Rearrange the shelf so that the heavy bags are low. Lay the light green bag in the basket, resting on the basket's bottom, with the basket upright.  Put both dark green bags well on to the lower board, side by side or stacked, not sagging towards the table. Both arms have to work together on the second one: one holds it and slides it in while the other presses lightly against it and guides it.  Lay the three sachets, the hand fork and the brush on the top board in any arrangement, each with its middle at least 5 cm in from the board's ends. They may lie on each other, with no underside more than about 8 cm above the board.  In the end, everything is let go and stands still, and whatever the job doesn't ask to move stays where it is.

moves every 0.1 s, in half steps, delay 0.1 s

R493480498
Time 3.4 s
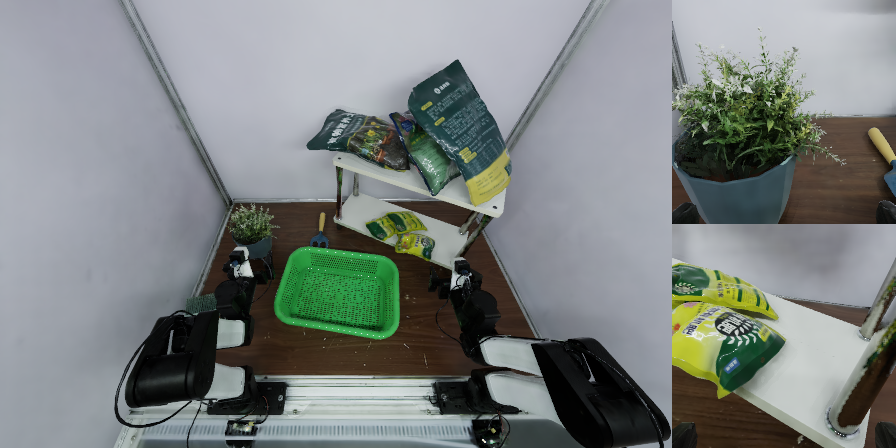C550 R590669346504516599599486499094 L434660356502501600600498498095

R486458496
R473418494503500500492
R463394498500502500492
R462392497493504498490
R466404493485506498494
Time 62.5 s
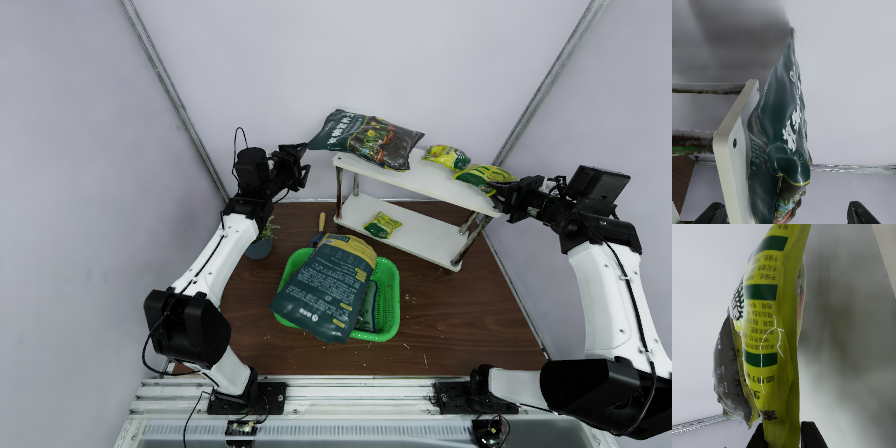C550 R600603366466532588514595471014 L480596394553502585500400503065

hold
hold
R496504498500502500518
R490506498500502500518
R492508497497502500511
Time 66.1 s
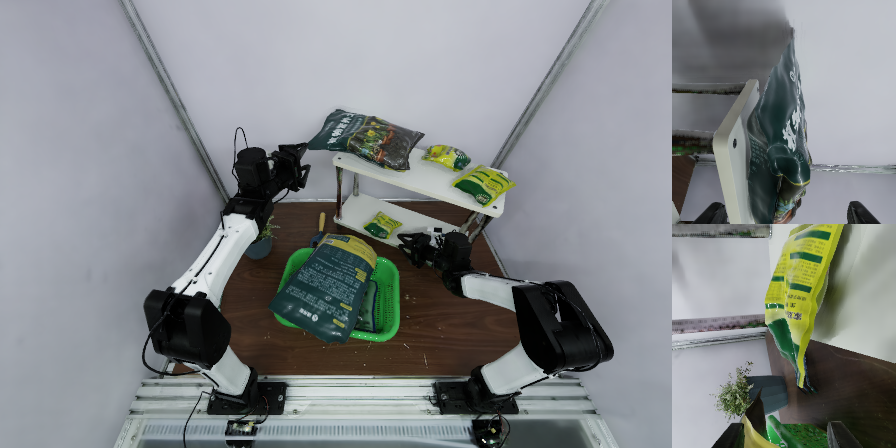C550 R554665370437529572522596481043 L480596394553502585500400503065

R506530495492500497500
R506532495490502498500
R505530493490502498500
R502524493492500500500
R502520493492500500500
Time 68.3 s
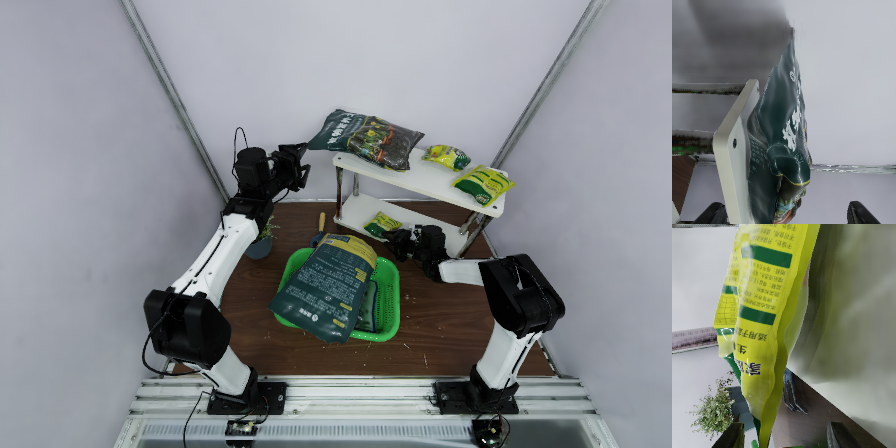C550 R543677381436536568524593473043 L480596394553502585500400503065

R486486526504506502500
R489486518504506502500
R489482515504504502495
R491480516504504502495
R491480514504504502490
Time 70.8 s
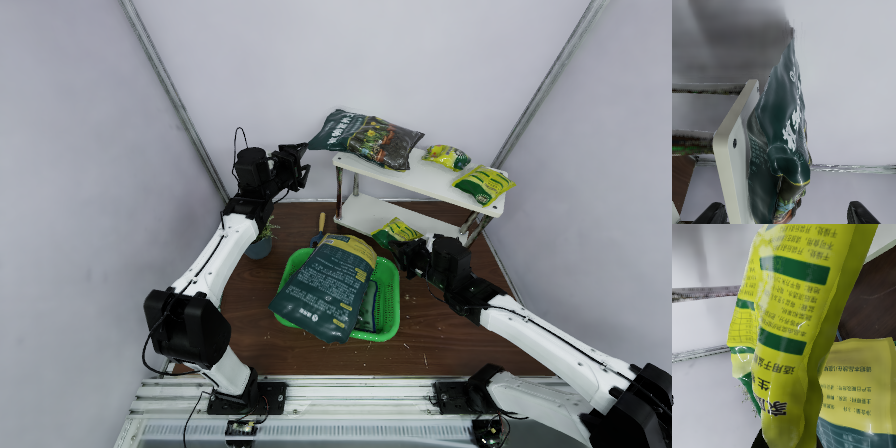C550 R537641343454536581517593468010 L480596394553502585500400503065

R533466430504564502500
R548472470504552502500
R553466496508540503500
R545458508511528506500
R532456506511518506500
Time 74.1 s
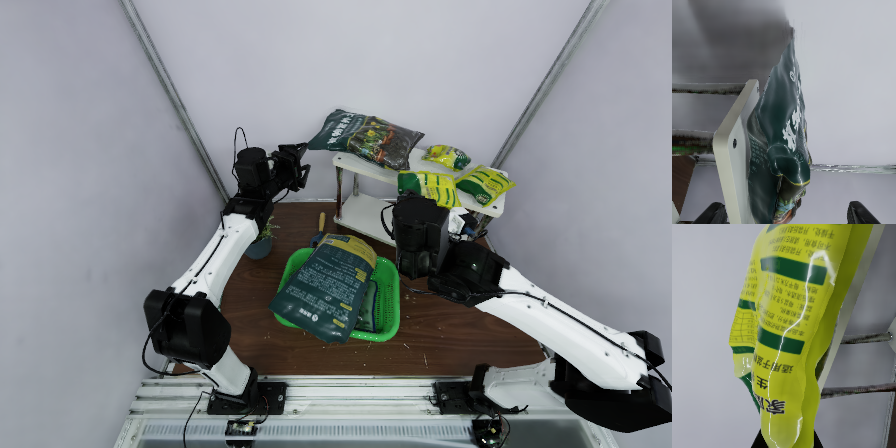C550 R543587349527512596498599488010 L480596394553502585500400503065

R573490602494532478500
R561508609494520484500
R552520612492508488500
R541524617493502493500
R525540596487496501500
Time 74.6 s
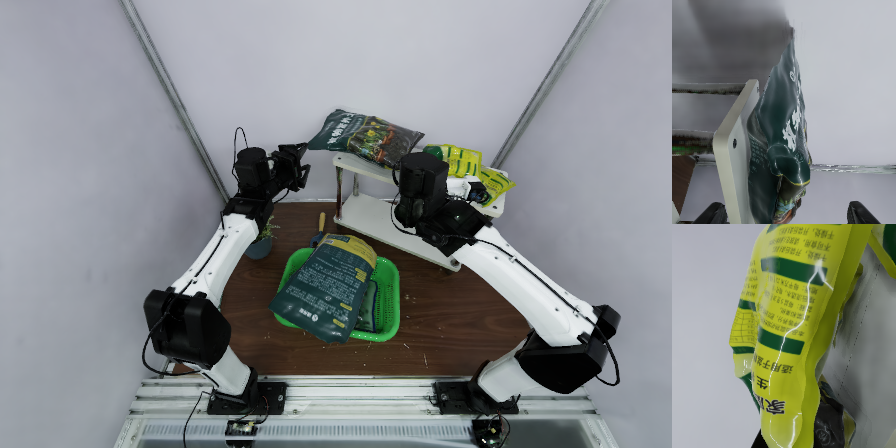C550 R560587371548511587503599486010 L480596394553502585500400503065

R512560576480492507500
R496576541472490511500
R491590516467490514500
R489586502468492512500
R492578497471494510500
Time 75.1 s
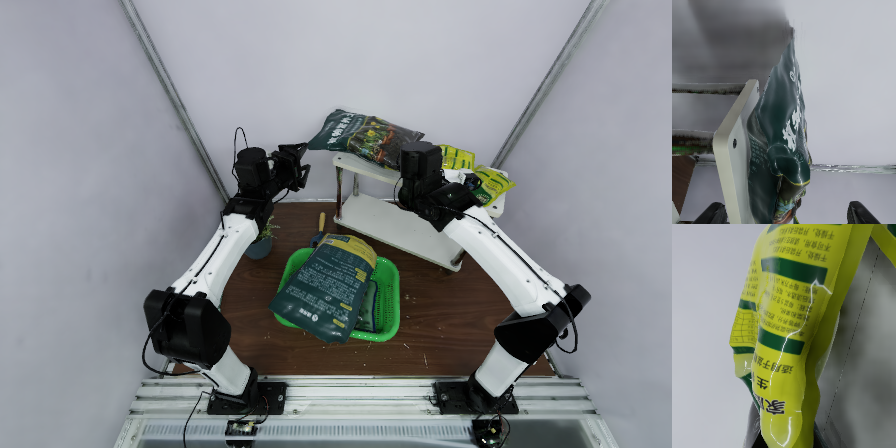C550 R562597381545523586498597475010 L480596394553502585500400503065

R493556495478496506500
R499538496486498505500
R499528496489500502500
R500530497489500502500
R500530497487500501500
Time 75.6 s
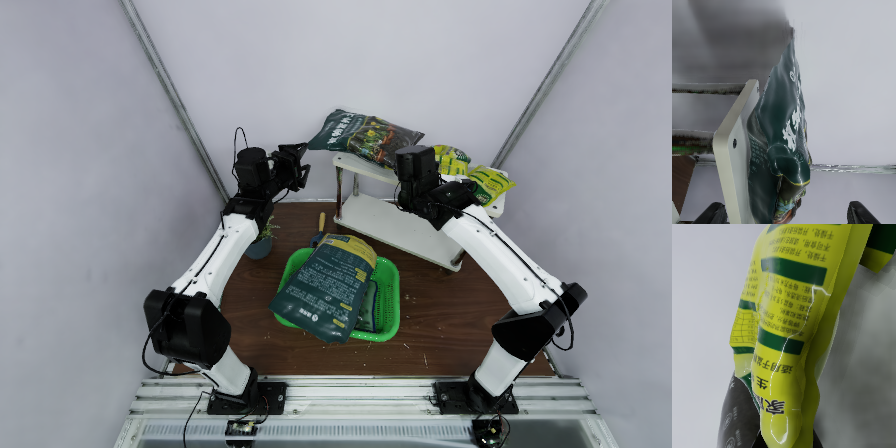C550 R561600381543528586495596471010 L480596394553502585500400503065

R500530497489498499500
R499530499489498499500
R499530499489500499500
R499530499490500498500
R500528500490500498500
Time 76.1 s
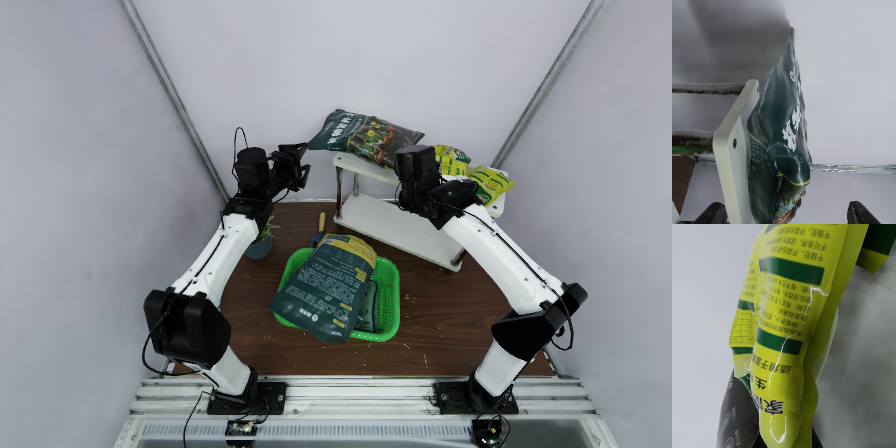C550 R561600380543530585494595470010 L480596394553502585500400503065

R500524500492500497500
R500524500492500497500
R499520501495500497500
R498514504
R498510504
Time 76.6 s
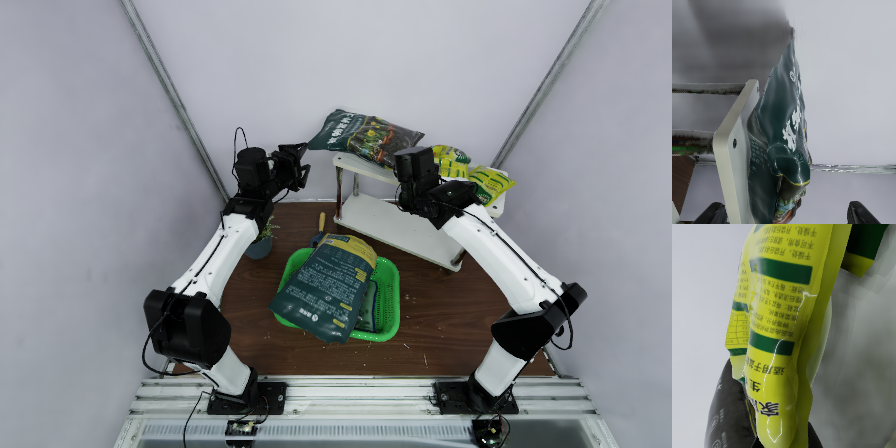C550 R562602380543532584495594467010 L480596394553502585500400503065

R498508504
R498506504
R498504504
hold
hold
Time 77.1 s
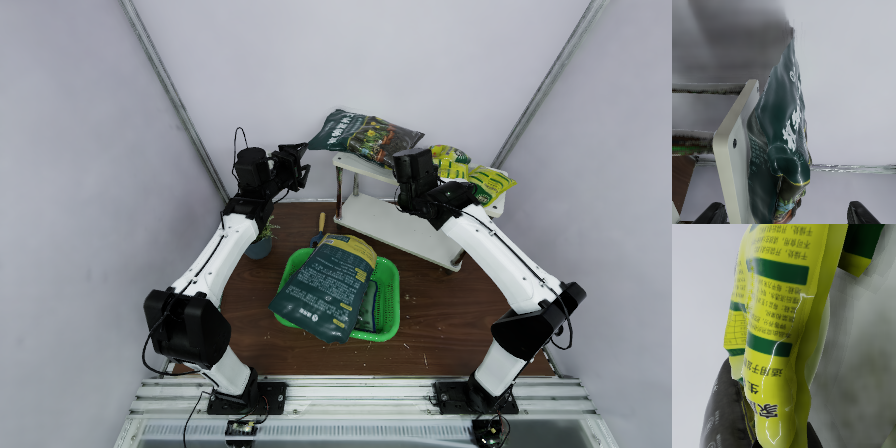C550 R562603380544532584495594467010 L480596394553502585500400503065

R493502501500500500518
R489504499500500500518
R490498498500500500512
R495470491507500502500
R495470491506498500500
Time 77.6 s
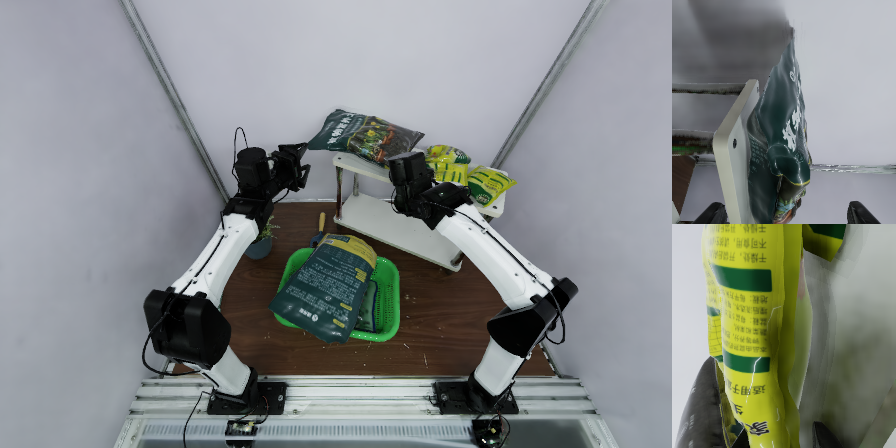C550 R561608381544535583494593464027 L480596394553502585500400503065

R495470491507498499500
R491466481506498497500
R486462470506498497500
R475456445504492496500
R460448420502486493500
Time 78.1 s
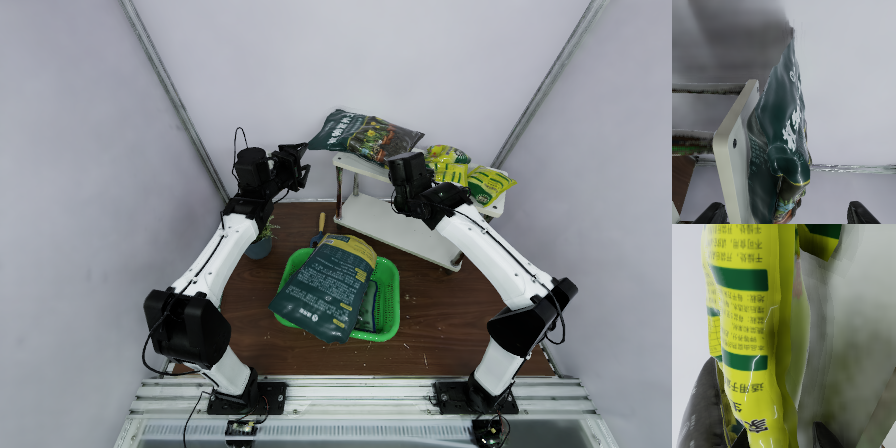C550 R560608380544535583494593464027 L480596394553502585500400503065

R450450400498452477500
R455454390496426463500
R464454398500404449500
R458440417510392445500
R450454429518386433500
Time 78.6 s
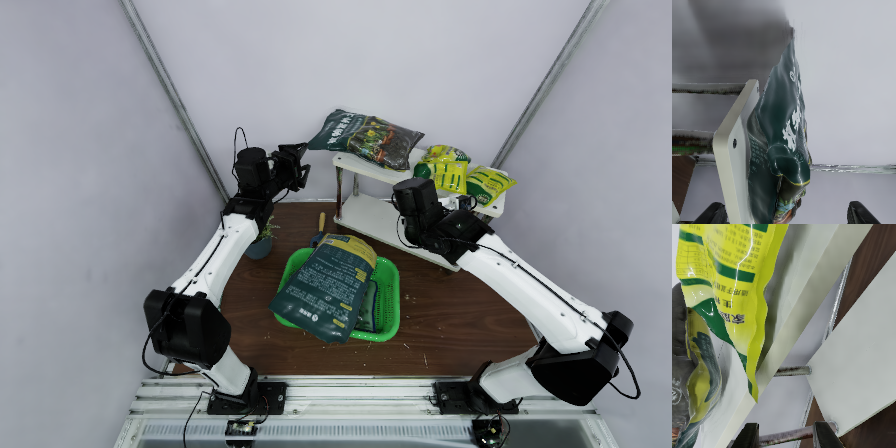C550 R552612361515541590532584457027 L480596394553502585500400503065

R450472435525386421500
R459488437536392411500
R467490436547396409500
R472488436559400407500
R475484436569402406500
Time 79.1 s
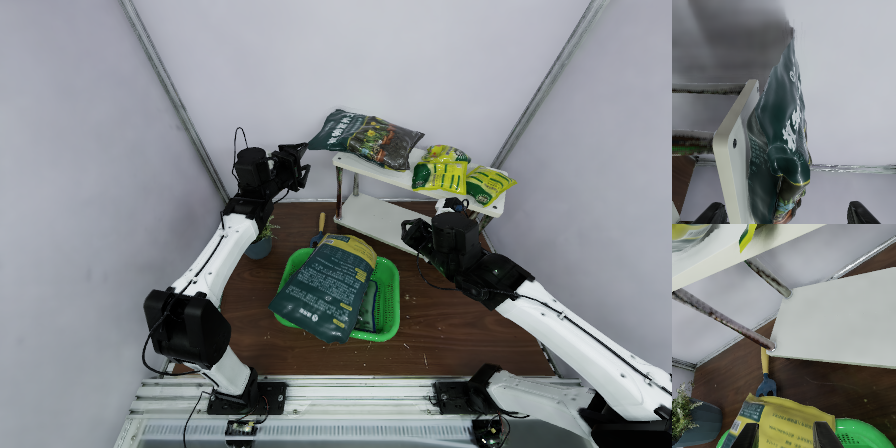C550 R548626347476544586586551498027 L480596394553502585500400503065

R475482442579404408500
R475484445585404410500
R470484452594404413508
R466484456599402416508
R457482464607402422512
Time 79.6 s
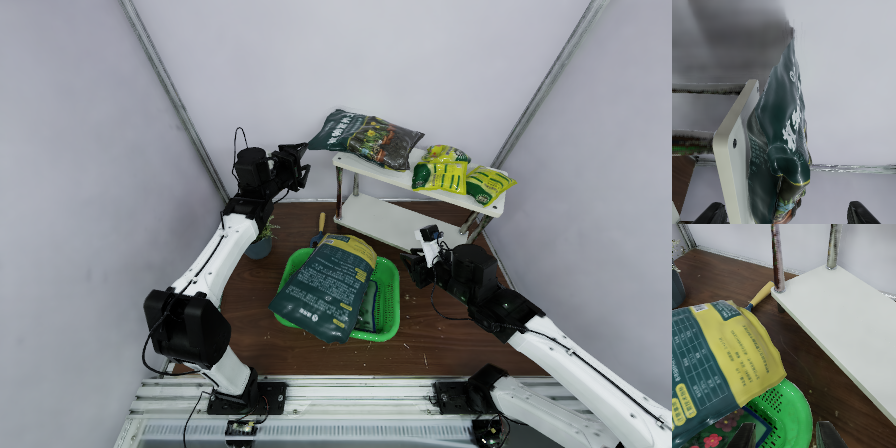C550 R548641337451543576582494557035 L480596394553502585500400503065

R452480468614402427508
R446480473620402433515
R443478479627402437511
R441482486630402445517
R441484486634404449512
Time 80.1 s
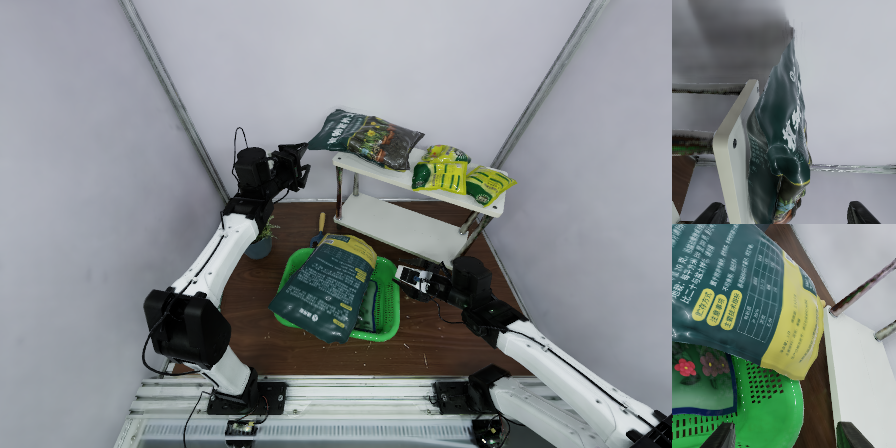C550 R541654333427538557525437574058 L480596394553502585500400503065

R448472487625416463512
R455462486616428474506
R469446490591452488500
R479440495567470496500
R486440496548482503500
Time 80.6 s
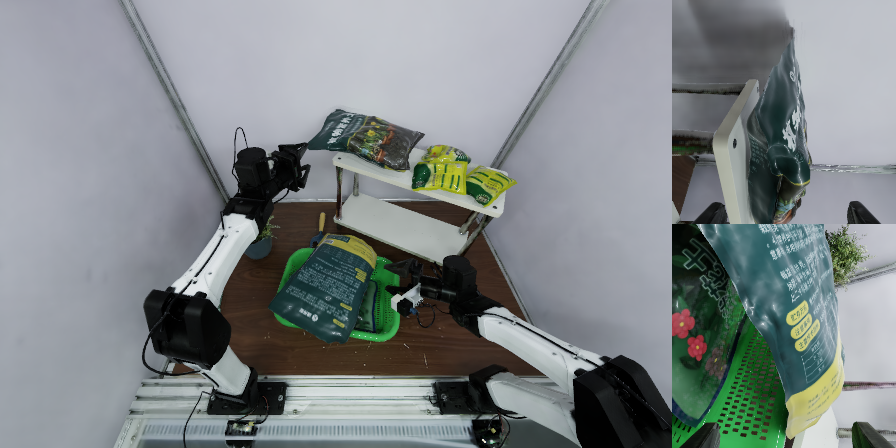C550 R535659331414531540487410542069 L480596394553502585500400503065

R490446501538488503500
R493450501531492504500
R494454503528494504500
R496458504522496504500
R497464503517498504500
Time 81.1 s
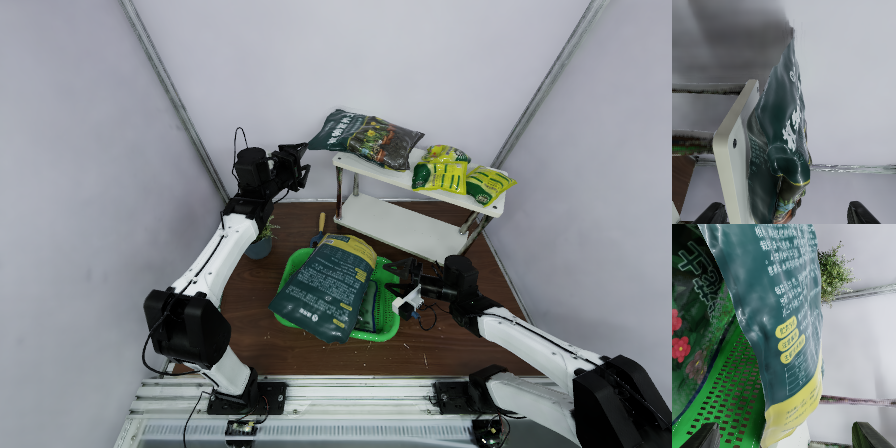C550 R534655330412526539486406531069 L480596394553502585500400503065

R497474503511500503500
R498482504507500502500
R498490504
R499494501
hold
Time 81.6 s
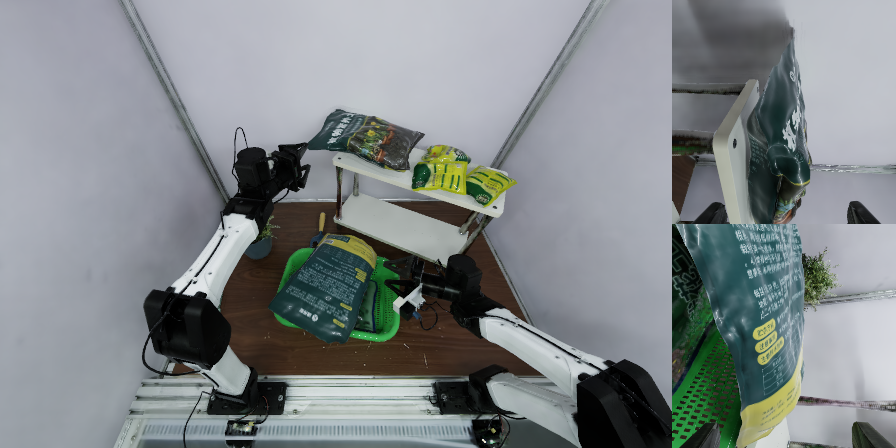C550 R534652331411522540487404525069 L480596394553502585500400503065

hold
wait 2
R501504501
R501504501
hold
hold
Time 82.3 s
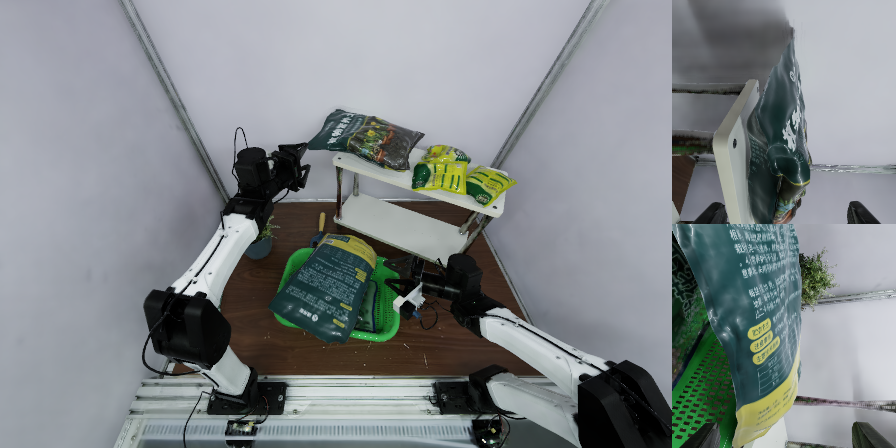C550 R534652331411522540487404525069 L480596394553502585500400503065

R490508507497500497500
R477514513497498494500
R457528527496496487500
R441542537495492480500
R434548540497492479500
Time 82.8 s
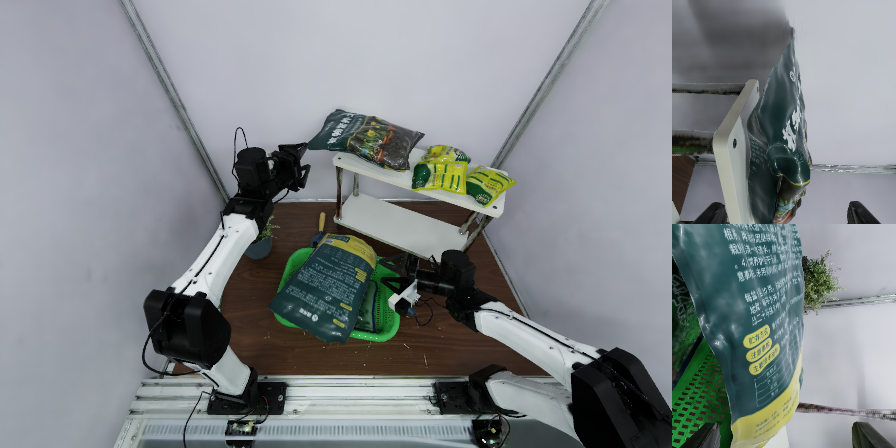C550 R528653334411527536482405526069 L480596394553502585500400503065

R435550542497494479500
R443550532498498483500
R446556524496500487500
R461560514495502488500
R470564508493504490500
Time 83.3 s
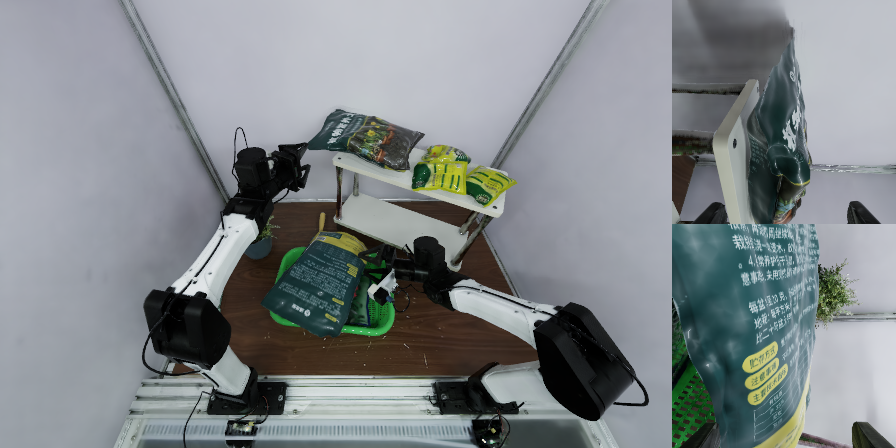C550 R517656341411530533476406523069 L480596394553502585500400503065

R483560502491504490500
R493530504497504494500
R497514505501504499482
R496512504501502499482
R493514504500502500460
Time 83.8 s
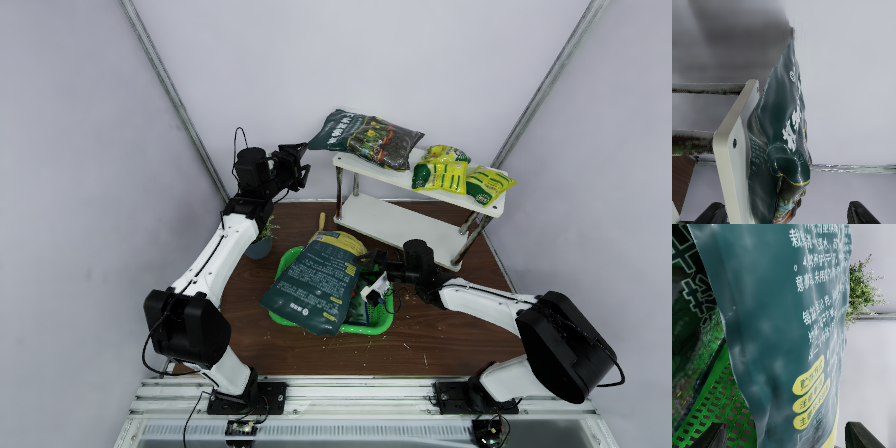C550 R515662341412535533472408526052 L480596394553502585500400503065

R490516504499502499466
R488516505499502499462
R487516504499502499474
R488518505496502498479
R494520505496502498481
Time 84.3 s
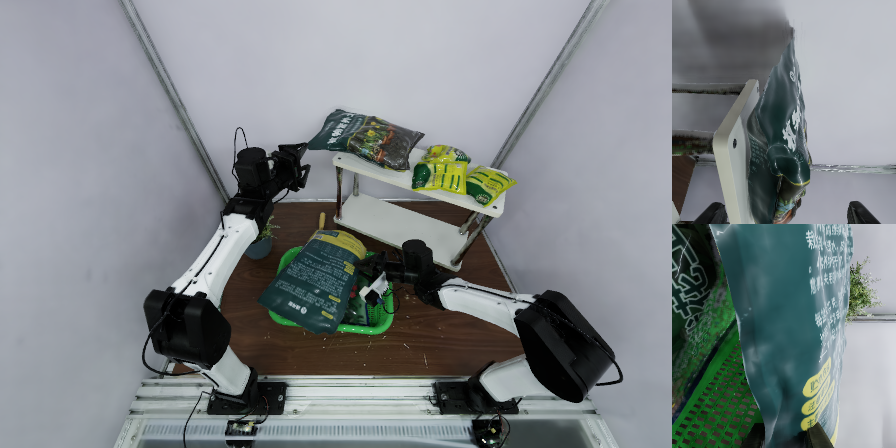C550 R514662341412535533472407524019 L480596394553502585500400503065

R494518505494502500482
R494518503494502500482
R496518504
R496518504494502500490
R498506504496502501490
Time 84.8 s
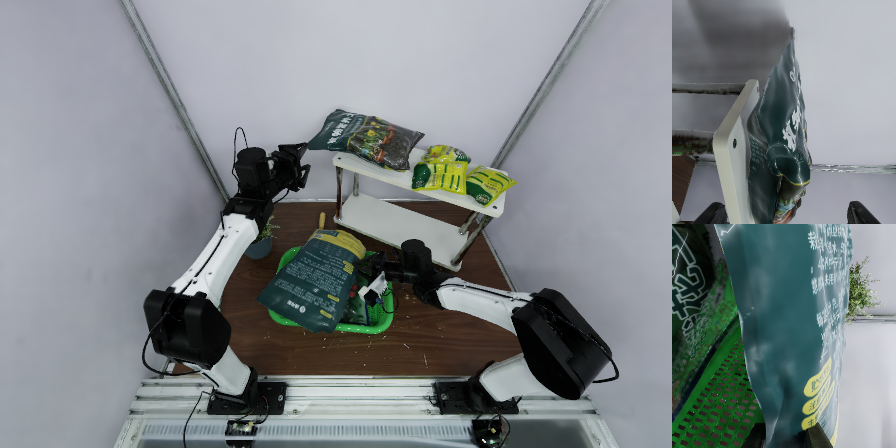C550 R513662342412534533473407523018 L480596394553502585500400503065

R503496503499502501490
R505472503504502507490
R505448506511502515490
R505420503520510525490
R504392499528516537490
R514382495535532536490
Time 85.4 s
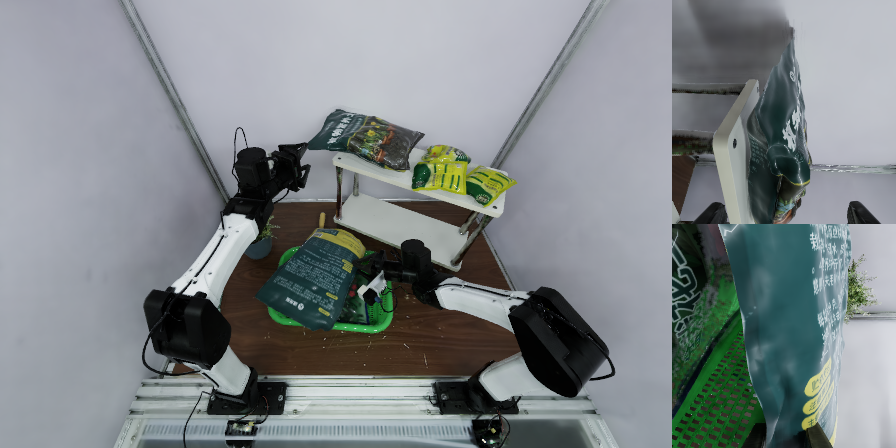C550 R513661342412531536477406524018 L480596394553502585500400503065

R526370493538544533490
R536368495540554526490
R545364502541562522490
R552364510541566519490
R557366513542570516490
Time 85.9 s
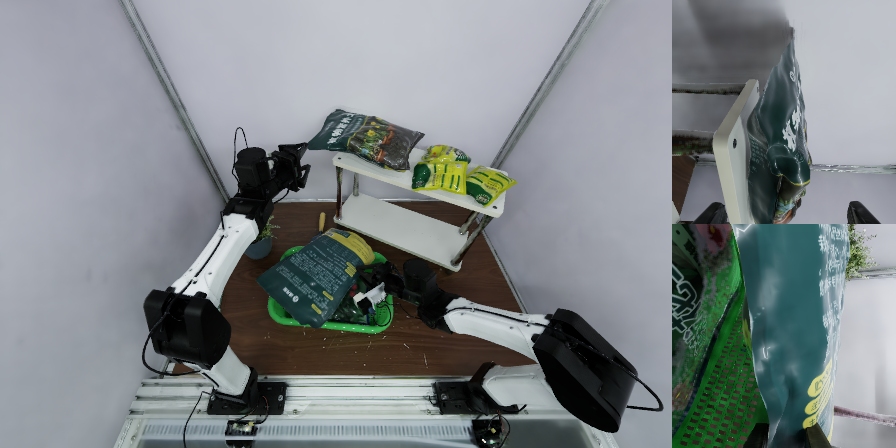C550 R516660337426533559481406529017 L480596394553502585500400503065

R560370516540572515490
R563372516539574516490
R569372516536576516490
R574372517533578519490
R578372518532580520490
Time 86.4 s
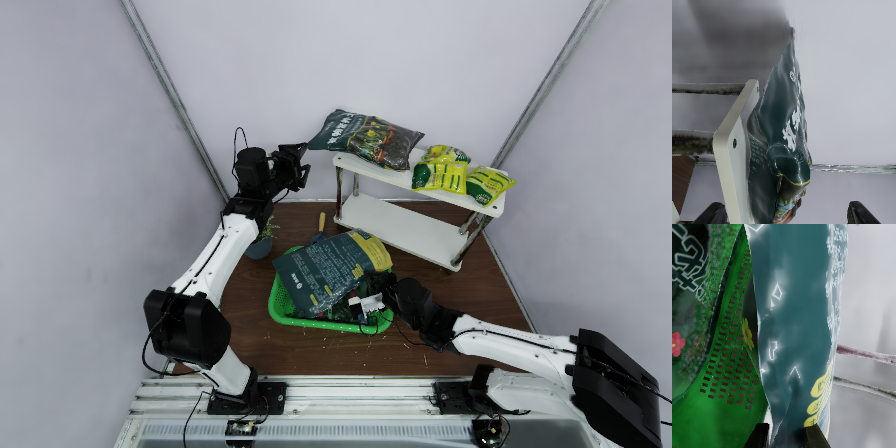C550 R523660333454538580478407531016 L480596394553502585500400503065

R577370520530582521490
R578370518530584524490
R577370517528586526490
R573372515530586527490
R570378509528586526490
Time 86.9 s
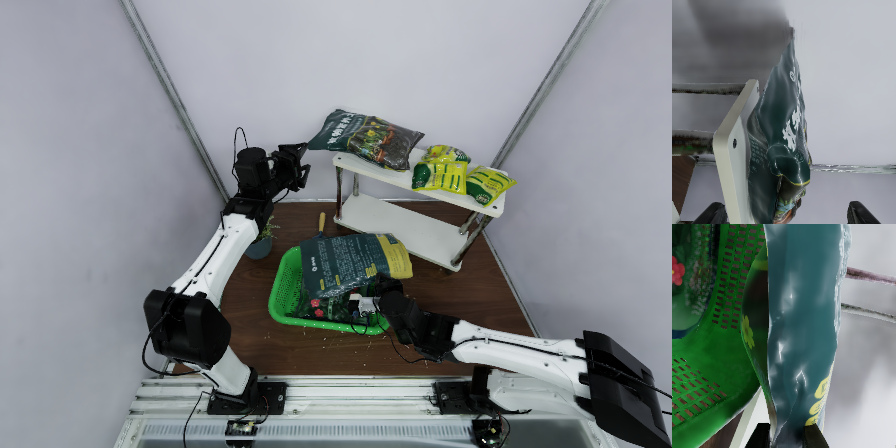C550 R532658332490540591483409538015 L480596394553502585500400503065

R568386506528578526490
R571398504527572521490
R563408505530556516490
R556414506532544512490
R548414505534532507490
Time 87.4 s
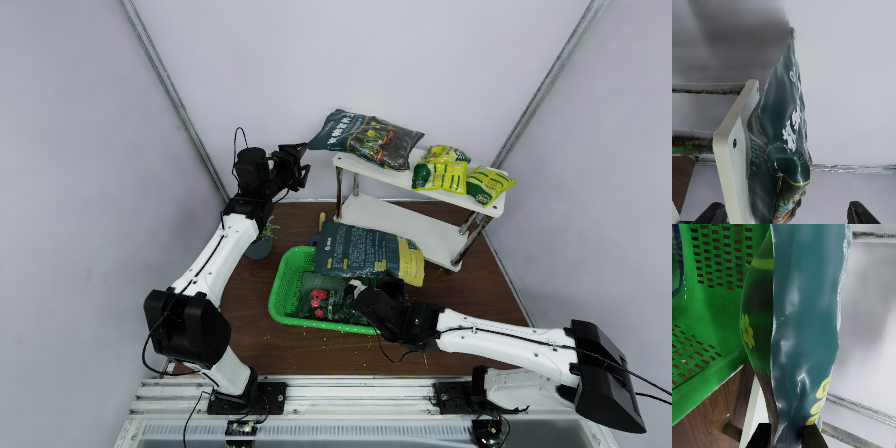C550 R536655331513543589500410543015 L480596394553502585500400503065

R539408511535526506490
R533400513538524506490
R529398514538524506490
R530402513539524505490
R533414510535522503490
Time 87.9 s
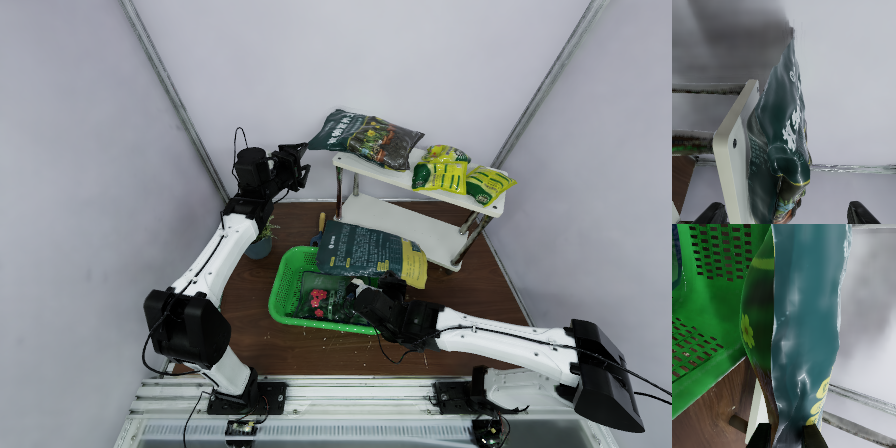C550 R536652332514541590504409541015 L480596394553502585500400503065

R536436508530520497490
R535456506522518494490
R528474504516516491490
R522486504510512491490
R517490504507510493490
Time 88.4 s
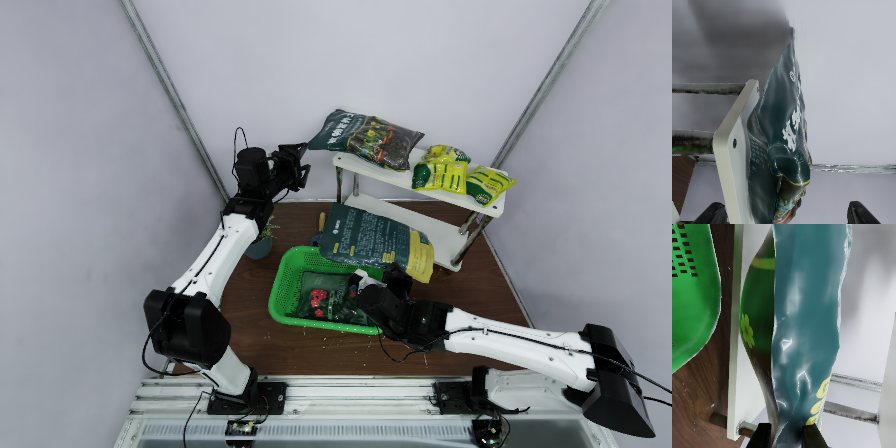C550 R539644332519531593508405530014 L480596394553502585500400503065

R511494503506506495490
R507500502502504496490
R503504500
R501506499
R500508500
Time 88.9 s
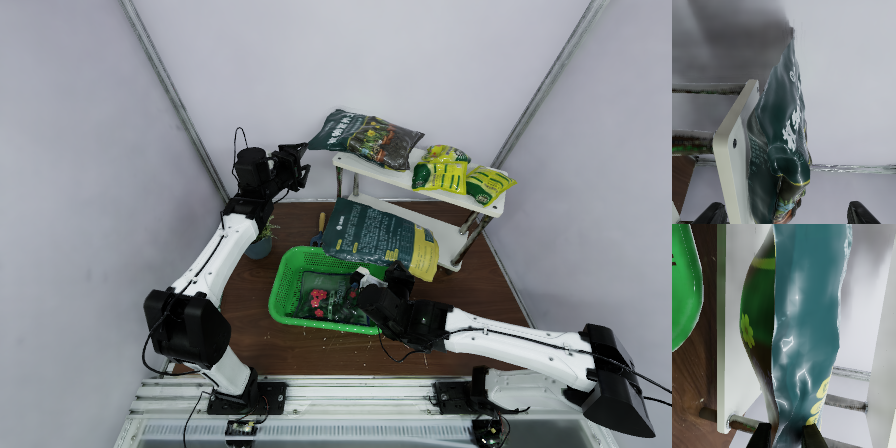C550 R541643333522528593508404527014 L480596394553502585500400503065

R500508500
R500508500
R499506499
R499506499
R497506500
R497504500
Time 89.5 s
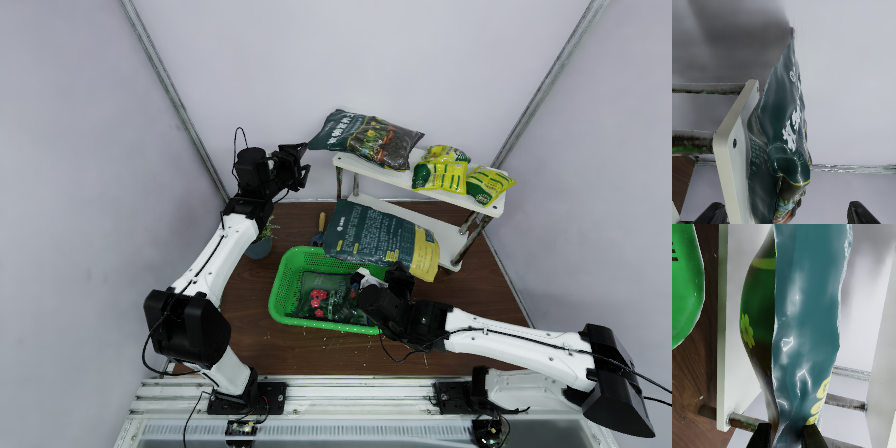C550 R541643332523529593506404528014 L480596394553502585500400503065

hold
hold
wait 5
R504506513500502500490
R509512525499504499490
R513522545499506496490
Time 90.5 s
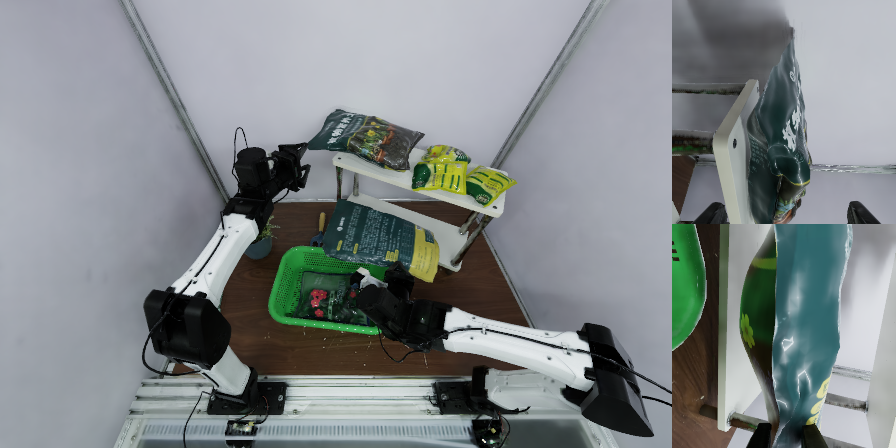C550 R541644333524528593507404528014 L480596394553502585500400503065

R520532558497508494490
R519542566495508494490
R518550567493506493490
R515554567492502494490
R512554567492500494490
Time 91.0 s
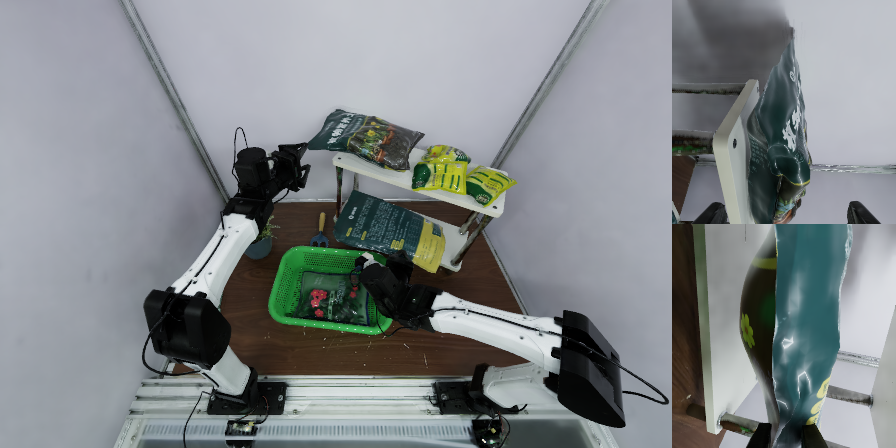C550 R548648347537527589505404528014 L480596394553502585500400503065

R512550567493498498490
R513546569494498500490
R515540570497494503490
R515532570498492504490
R515524573501490507490
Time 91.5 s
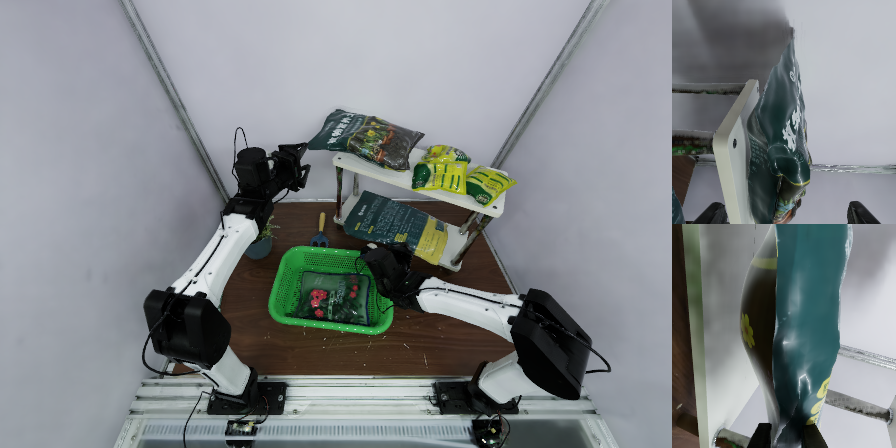C550 R555657360545529584502405532014 L480596394553502585500400503065

R513522574502486509490
R513520577504484510490
R507516580505482512490
R498516569508482512490
R486514559509480513490
